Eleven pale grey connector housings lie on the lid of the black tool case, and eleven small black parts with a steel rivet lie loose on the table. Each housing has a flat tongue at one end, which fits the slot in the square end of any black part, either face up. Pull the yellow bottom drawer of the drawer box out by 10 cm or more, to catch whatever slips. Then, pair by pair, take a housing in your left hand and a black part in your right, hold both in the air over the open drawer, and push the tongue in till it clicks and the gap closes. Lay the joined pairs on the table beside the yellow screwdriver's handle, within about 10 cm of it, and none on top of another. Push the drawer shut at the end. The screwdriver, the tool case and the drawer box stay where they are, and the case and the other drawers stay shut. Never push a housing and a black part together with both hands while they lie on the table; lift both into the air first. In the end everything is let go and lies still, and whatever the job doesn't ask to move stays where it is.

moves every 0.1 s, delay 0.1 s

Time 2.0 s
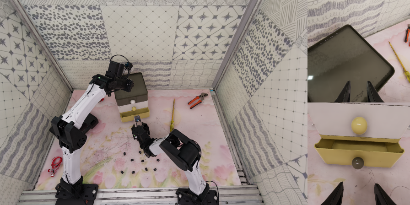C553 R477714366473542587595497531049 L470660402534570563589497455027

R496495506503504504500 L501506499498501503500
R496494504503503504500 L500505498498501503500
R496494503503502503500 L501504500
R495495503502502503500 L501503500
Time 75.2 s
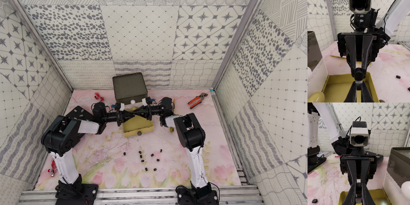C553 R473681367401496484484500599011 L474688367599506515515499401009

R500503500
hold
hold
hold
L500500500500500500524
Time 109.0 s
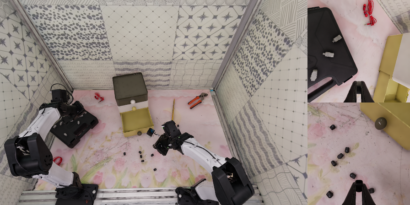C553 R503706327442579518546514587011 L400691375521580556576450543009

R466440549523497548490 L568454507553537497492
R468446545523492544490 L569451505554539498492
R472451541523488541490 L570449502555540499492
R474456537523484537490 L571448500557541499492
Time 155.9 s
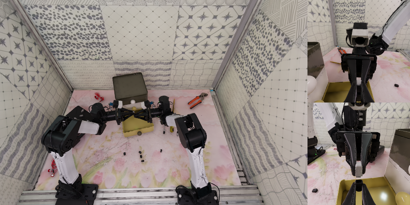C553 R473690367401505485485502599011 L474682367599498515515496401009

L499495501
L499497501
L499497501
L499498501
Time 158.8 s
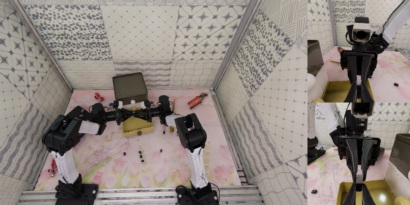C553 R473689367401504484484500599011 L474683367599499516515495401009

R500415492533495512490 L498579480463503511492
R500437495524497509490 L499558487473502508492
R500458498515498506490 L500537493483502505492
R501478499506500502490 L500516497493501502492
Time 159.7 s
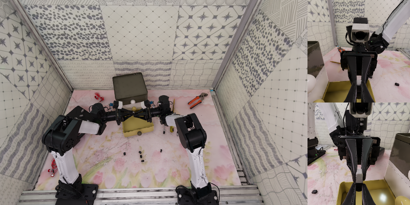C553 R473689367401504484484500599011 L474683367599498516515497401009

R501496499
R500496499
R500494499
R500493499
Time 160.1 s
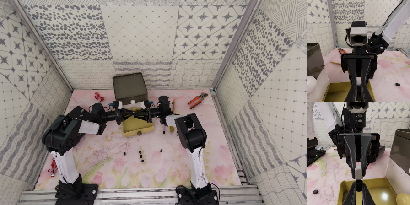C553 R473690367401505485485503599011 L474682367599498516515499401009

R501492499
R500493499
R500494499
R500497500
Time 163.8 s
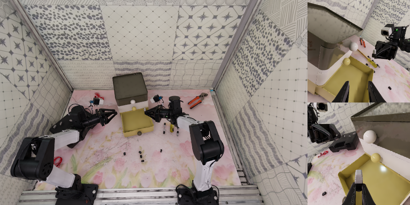C553 R491690372408530523535541584011 L446681367583517554554452431031

R550550496446538467490 L441530492447462496500
R550542496451536465490 L442525493450462496500
R551538494454534464490 L441519495454461496500
R548540494458531464490 L441518494455461497500
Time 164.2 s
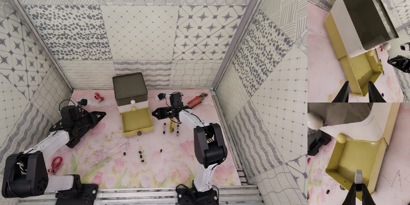C553 R503696375431565531571554545011 L428686368561544566568428485031

R546549494459529464490 L441519491456461497500
R542559493461526465490 L441520490456461498500
R537559492465522466490 L442525488456462498500
R531558490470518469490 L443528485455462499500
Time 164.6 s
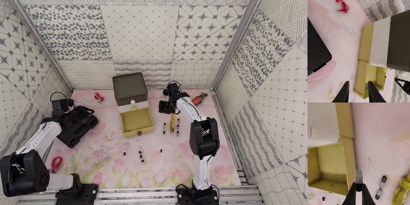C553 R514701382461589525592538509011 L410687370537568564561431538031

R528555489474515472490 L444527483456463499500
R525554485478512475490 L444524482457463501500
R523552484480509477490 L445523481458464502500
R519548483483507481490 L447524485461466503500
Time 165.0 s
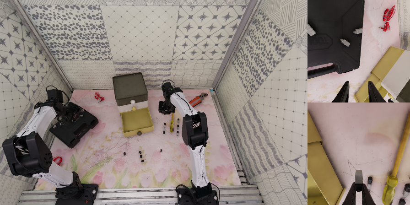C553 R519712384484598512598517491011 L392693372518588543539453579031

R514544485486505485490 L449524488464468504500
R511539484489503489490 L457526486468473505500
R509534486491502492490 L465525483471477506500
R507530487492502493490 L478521479476484505500
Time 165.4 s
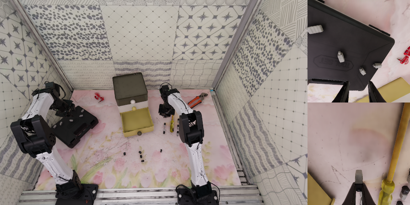C553 R522719383494600505599507486011 L376699375506598519514480597031

R506531487492501494490 L487516480481488504500
R506530486492501494490 L494510480486493502500
R505530485491501494490 L496505483490495501500
R505529485491501494490 L498503486493497501500
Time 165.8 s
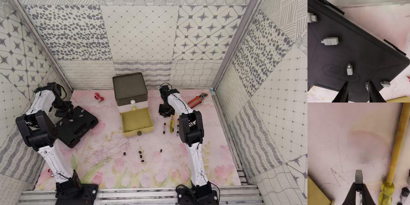C553 R522720384495600506599506486011 L372704373502600506504493600031

R505528485491501494490 L498503488494498501500
R505527485492501494490 L498504489494498501500
R505527485492501494490 L498504489494498501500
R504524486492501495490 L498504490495499500500
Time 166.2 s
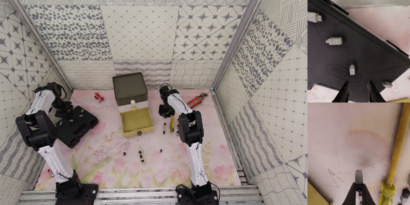C553 R523722383496600504599504485011 L372704372501600504502496600031

R503516490494500497490 L499503493496499500500
R503505495497500498490 L499502496
R502499497 L500501498
R502499497
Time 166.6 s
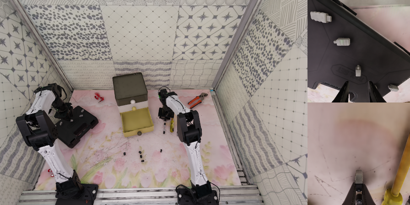C553 R523727381499600500599501485011 L372704370501600500501500600031

R502499497
R502499498
R502499498
R501499498
hold
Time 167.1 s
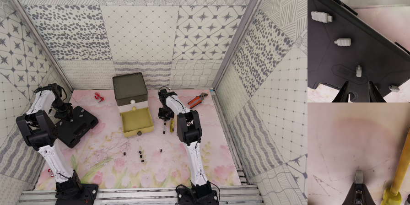C553 R523727380500600499599500485011 L372705370501600500501500600031

hold
hold
hold
R499499502
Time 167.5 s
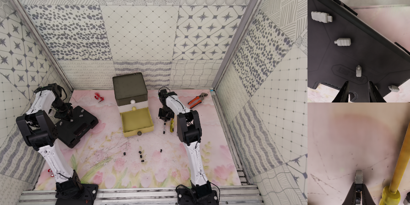C553 R524727379501600498599499485011 L372704370501600500501500600031

R499499502
R499499503
R499499503
R499499503
R499499503
R499499503501500501514
R499500502501500501510
R499500502501500501508
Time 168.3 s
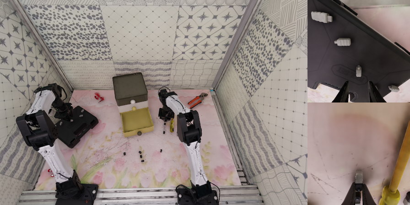C553 R524727379501600498599499485017 L372704370501600500501500600031

hold
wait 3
R501495498
R502489496
R500473490
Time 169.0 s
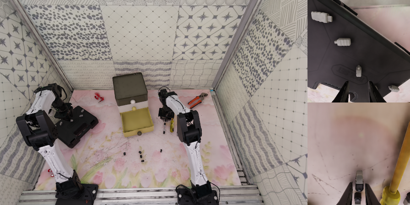C553 R523727380500600499599499485021 L372704370501600500501500600031

R499457485
R496447467501501500500
R491440452
R486452437503502501511
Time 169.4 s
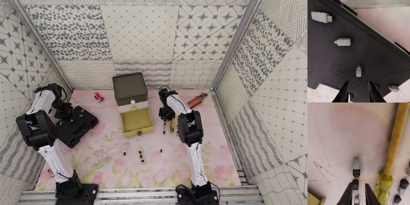C553 R524720375501600497599499485021 L372704370501600500501500600031

R483469433503503501511
R484489432502504501506
R485500436503505502500
R486505440504506502500
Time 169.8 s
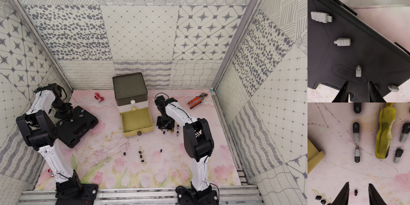C553 R520712351502600496599498485031 L372704370501600500501500600031

R485506444505506503500
R486509456506506503500
R488514465505506503500
R491513482505506503500
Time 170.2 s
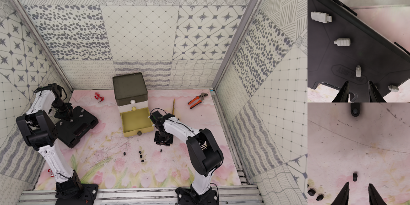C553 R517717331502600495599497483031 L372704370501600500501500600031

R494511493505505503500
R495502502505504503500
R496497503504502502500
R497495501503501502500
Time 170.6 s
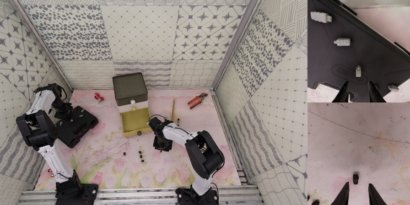C553 R515722327501600497598499480031 L372704370501600500501500600031

R498495499
R498495499
R499495498
R499495498
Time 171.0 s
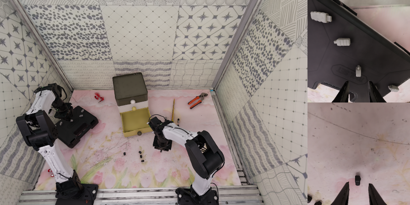C553 R515722328500600498598500479031 L372704370501600500501500600031

R500496498
R500498499
hold
hold
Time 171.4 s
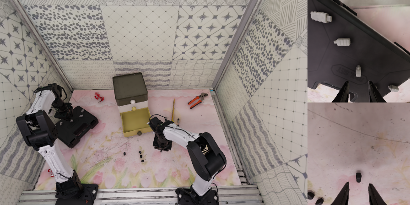C553 R515720328499600499598501479031 L372704370501600500501500600031

hold
R501505499 L500504500
R500509499 L500508500
R500508500 L500508499
R499509502 L500511497
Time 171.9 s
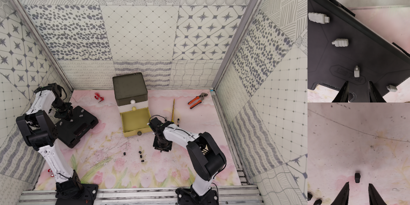C553 R515721327499600499598501479031 L371705371500600502501498600031

R499510503 L501514495
R499513502 L501516495
R499512501 L501514495
R500514500 L501513496
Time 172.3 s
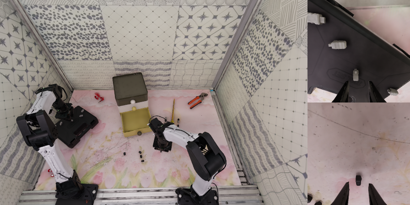C553 R515723327498600500598502479031 L371707371500600502501498600031

R500515500 L501514495
R500514500 L501514495
R500511501 L501512494497500499500
R500508501 L501509495
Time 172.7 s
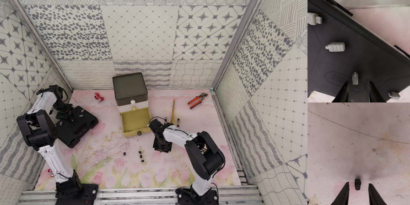C553 R515725327499600500598501479031 L371708371500600503501497600031

R500507500 L501509494
R501507500 L501509494497500499500
R501507500 L501509494497500499500
R501506500 L501508494
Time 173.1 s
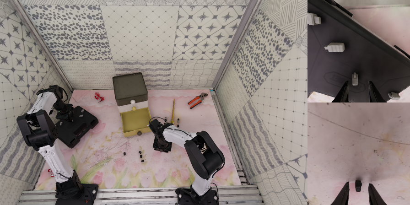C553 R515725327499600500598501479031 L371709371500600502501498600031

R500504500 L501507496
L501505498
L500503499
hold
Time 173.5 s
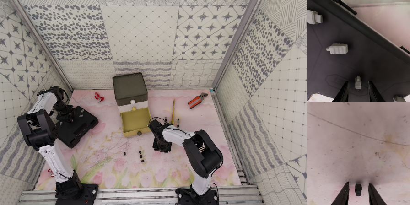C553 R515727327499600499598501479031 L372710370501600500501500600031

hold
hold
hold
R500500500500500499485 L500500500500501500484
R500501500500500499485 L500501500500500500484
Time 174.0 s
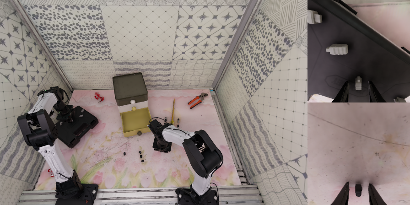C553 R515727327499600499598501479028 L372711370501600500501500600028

R500501500500500499486 L500501500500500500486
R500501501501500500493 L500502500500500500494
R500500501501500500493 L500501500500500500494
hold
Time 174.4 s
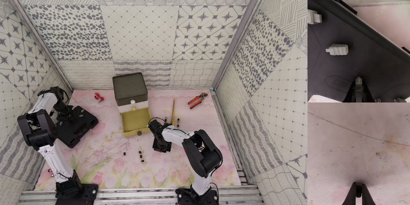C553 R514727327499600499598500479010 L372711370501600500501500600010

hold
hold
hold
R501496500500500499492 L501495500500500500492
R501492500500500499492 L501489500500500500492
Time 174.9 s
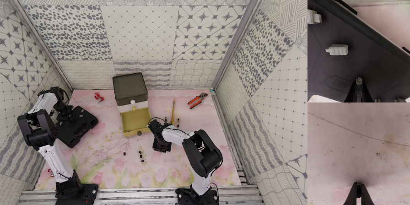C553 R514727327499600499598500479008 L372711370501600500501500600008

R499483502501501502492 L508479500502504499492
R498474504502501506492 L515469500505507499492
R492463509506500515492 L530462504514514497492
R486455514509500524492 L541455507523521496492
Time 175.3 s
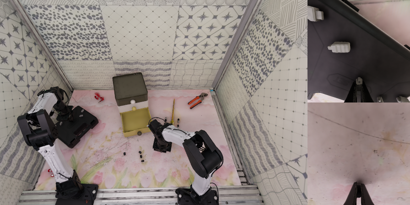C553 R515725327498600499598501479008 L373710369503600500503500600008

R479452521515497533492 L553455511533529494492
R474455524519494538492 L555459519540533494492
R471458527523490539492 L556467521543537495492
R468456531528487540492 L556470523544539496492
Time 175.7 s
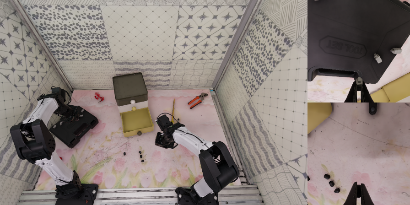C553 R511713332472595512593530480008 L388701367512597522527476593008

R467452535533484538492 L558470523546541498492
R467448537537481537492 L558468523548542499492
R466444538541479534492 L559466522550542500492
R467442537545477533492 L560464521552543501492
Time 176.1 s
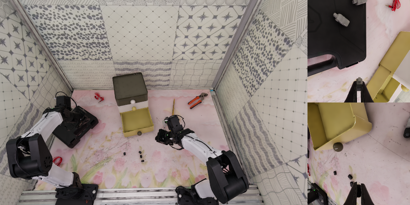C553 R505706339441576528579561499008 L405700366529584545555447564008

R469441534547476530492 L561463520555543502493
R471442532549475528492 L561461518557543503492
R473448528549473524492 L562458516559543503492
R474452524549473522492 L562454514561543503493
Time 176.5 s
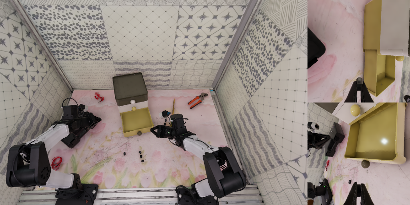C553 R498697349419546537558574535008 L423701366551564557570431515008

R476454520550472519492 L562454511563543503493
R476454519551471518492 L562459507562543503493
R476453521552471516492 L562468502560541503493
R477454521552471515492 L561471499558540502493
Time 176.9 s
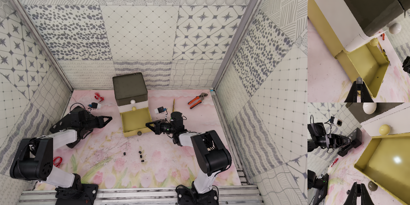C553 R490693356406520527533564569008 L440698367574539556566438456008

R477458519551473512492 L560473497555538500493
R477463518549475511492 L558475496552537499493
R476469513543477509492 L556468499549533497493
R477475508538478508492 L553462502546530495493
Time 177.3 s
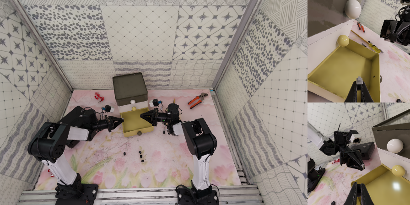C553 R482685366400501508508533594008 L458701366590522536542462418008

R478483499529481505492 L544461501539524494493
R479489494523484504492 L537466500531519495493
R486495492515489502492 L526472499522513496493
R491497494511493502492 L519476499516510497493
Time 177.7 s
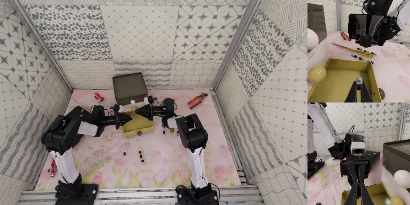C553 R475681368400495491491509599008 L471696367597511520522487403008

R496498496508496501493 L512480499512507497493
R498497499507497501492 L508483500509505497493
R499497499506497501492 L506486499508504498493
R499497500505498501492 L506486500508504498493
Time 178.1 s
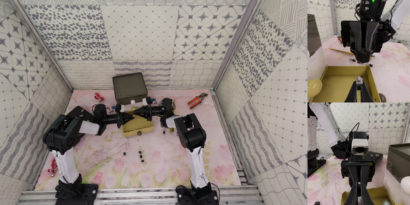C553 R474681367401495488487505599008 L473694367598510517518492402008

R499498499504498501492 L506485500508503498493
R499498499504498501492 L506485500507503497493
R499498499504498501492 L505487500506503498493
R500498499503499501492 L503490500505502498493
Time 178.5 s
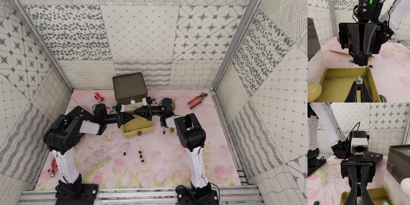C553 R473681367401495487486504599008 L474693367598508516516495401008

L502494500503501499493
L501497499
hold
hold
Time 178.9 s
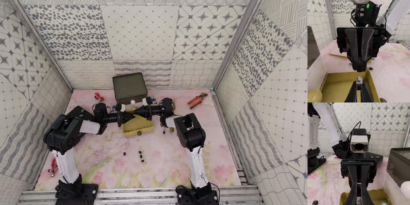C553 R473680367401495486486501599008 L475691367599507514514498401008

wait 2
R500502500 L500498500
R500503500 L500497500
R500504500 L500495500
R500505500 L500494500
R500506499 L501493500
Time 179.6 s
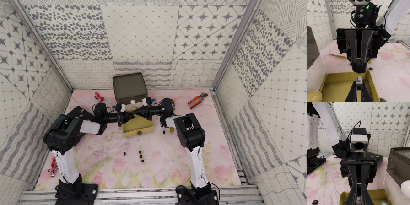C553 R473681367401495486486501599008 L475691366599506514514498401008

R500506499 L501491500
R500516498496499498492 L501479500505500498493
R500526496491498496492 L501467501511501497493
R500537493485497494492 L502455501517502495493
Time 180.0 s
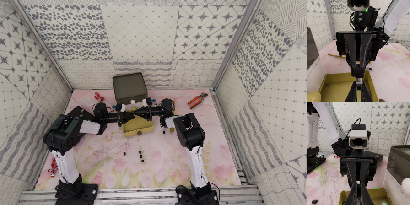C553 R473683367401495485485501599008 L475690366599506514514499401008

R501545491481497492492 L502444500523503493493
R502558488475496490492 L503430498530504491493
R503570484469495488492 L503415496537504489493
R504583479462494485492 L503400493544505487493
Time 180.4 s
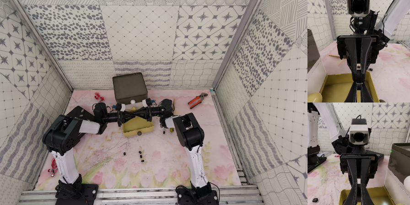C553 R473684366401495485485501599008 L475689366599506514514499401008

R506596474456492483492 L502385489552506485493
R506595474456492483492 L502386489551506485493
R505593474457493484492 L502386489551506485493
R504568483468495488492 L503414494537505489493
